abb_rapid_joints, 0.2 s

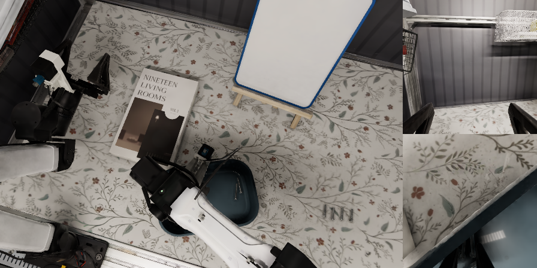R joints 64 122 88 -51 22 79, 235 45 24, 36 -9 -93, -27 -96 -1, 20. L joints 12 97 27 86 20 -3, 421 338 229, 96 -13 26, -13 -99 -2, 90. Camera 136 -5 750, 31 8 -95, 27 -96 0
T_ROB_R: MoveAbsJ [63.9,122.4,88.5,-51.3,22.2,79.3], vmax, fine, tool0;
T_ROB_R: g_MoveTo 20.0;
T_ROB_L: MoveAbsJ [12.0,97.2,27.1,86.0,19.9,-3.0], vmax, fine, tool0;
T_ROB_L: g_MoveTo 89.6;

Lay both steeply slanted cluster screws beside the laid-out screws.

T_ROB_R: MoveAbsJ [63.9,121.6,88.9,-52.0,21.6,79.7], vmax, fine, tool0;
T_ROB_R: g_MoveTo 19.5;
